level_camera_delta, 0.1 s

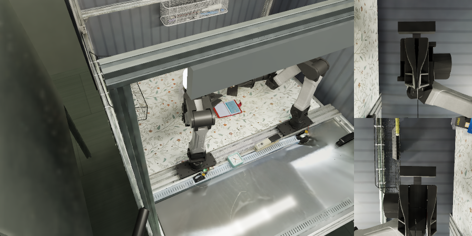R 334 990 954, -97 1 -23, 1 100 -2, 0. L 223 993 866, 80 1 60, 0 -100 2, 34. Camera 1173, 0 80 60, 100 0 0

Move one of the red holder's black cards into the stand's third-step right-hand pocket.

R500500500500500500500 L501500500500500500501
